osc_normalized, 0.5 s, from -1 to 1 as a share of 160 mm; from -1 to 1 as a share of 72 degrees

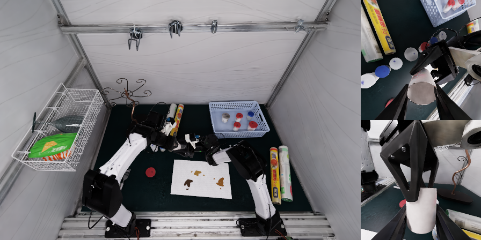R 343 88 140, -6 99 10, 100 5 6, 46. L 340 104 174, 23 -52 -82, -50 -79 36, 49. Camera -83 62 905, 62 0 -78, -1 -100 -1

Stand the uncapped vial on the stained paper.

[-0.003, -0.001, 0.011, 0.005, -0.006, 0.000, -0.92, 0.000, 0.000, 0.000, 0.000, 0.000, 0.000, 0.13]
